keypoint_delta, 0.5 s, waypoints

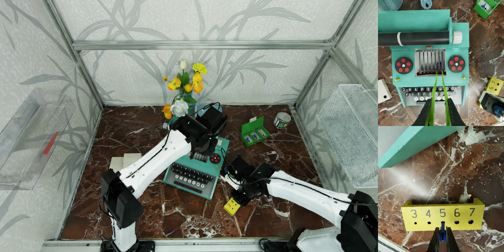R 200 810 265, -8 99 9, 73 -1 68, 11. L 54 653 400, 16 91 38, 93 0 -38, 20. Camera 873, 0 79 61, 100 0 0

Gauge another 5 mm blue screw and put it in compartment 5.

R502502498512501503496501488 L499512502492503496500503492
